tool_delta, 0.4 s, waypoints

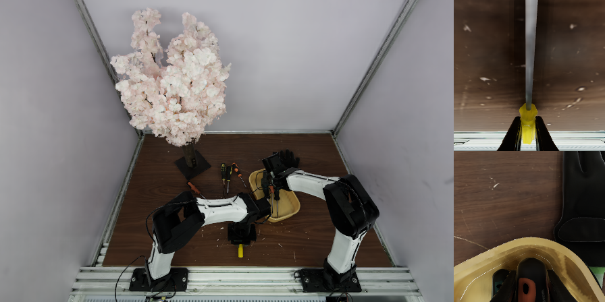R 217 834 531, 7 82 57, 99 -1 -12, 30. L 56 853 234, 0 97 -25, 100 0 -1, 15. Camera 881, 0 77 64, 100 0 0

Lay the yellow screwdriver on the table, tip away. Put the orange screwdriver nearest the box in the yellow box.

R500500500500500499485 L497500503501498500485
